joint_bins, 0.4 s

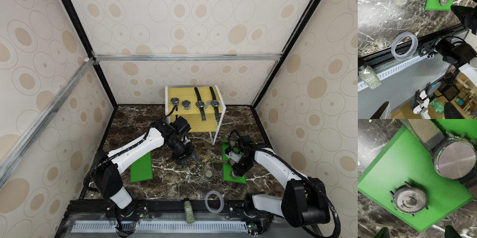R joints 7 72 42 -59 1 -32, 182 -289 66, 0 -2 -100, 62 -79 1, 55. L joints -45 92 84 -66 42 -49, 160 -14 222, -34 -61 -72, 10 -78 62, 55. Camera -119 53 876, 64 0 -77, 0 -100 1

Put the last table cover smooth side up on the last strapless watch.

105 123 136 116 126 121 147 101 159 155 127 92 158 159
